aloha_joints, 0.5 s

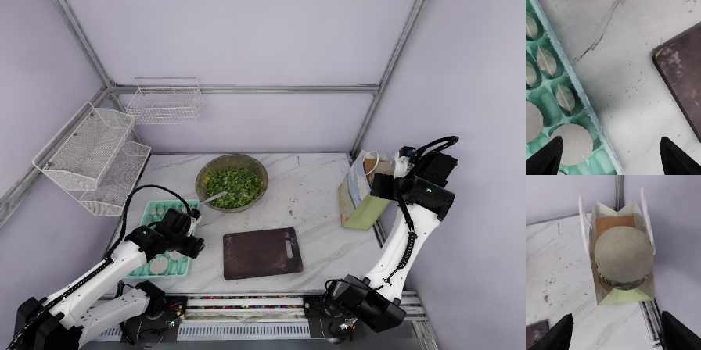R joints -40 72 94 -69 -18 -19, 271 -448 336, 70 -16 -69, -22 -98 0, 80. L joints -29 56 39 -50 -2 -4, 196 198 93, 36 -17 -92, -42 -91 0, 84. Camera -131 -60 876, 64 -1 -77, -1 -100 0
[-0.504, 0.974, 0.681, -0.871, -0.039, -0.071, 0.91, -0.689, 1.249, 1.633, -1.203, -0.312, -0.335, 0.87]

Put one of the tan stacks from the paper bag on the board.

[-0.504, 0.969, 0.682, -0.778, -0.048, -0.071, 0.91, -0.747, 1.330, 1.718, -1.276, -0.367, -0.430, 0.86]
